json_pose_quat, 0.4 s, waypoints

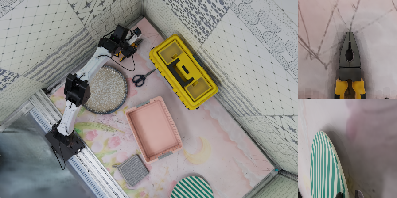R 208 -450 46, 75 -1 -66, -66 -1 -75, 13. L 574 469 30, 45 -2 -89, -4 -100 0, 66. Camera 402 111 1210, 5 6 -100, 76 -65 0
{"right": {"position": [0.208, -0.450, 0.046], "rotation": [0.287, -0.647, 0.641, -0.296], "gripper": 0.013}, "left": {"position": [0.574, 0.469, 0.030], "rotation": [0.006, 0.972, -0.018, 0.232], "gripper": 0.066}}

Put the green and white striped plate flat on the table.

{"right": {"position": [0.169, -0.436, 0.020], "rotation": [0.274, -0.651, 0.658, -0.261], "gripper": 0.020}, "left": {"position": [0.573, 0.469, 0.010], "rotation": [0.005, 0.973, -0.018, 0.232], "gripper": 0.067}}
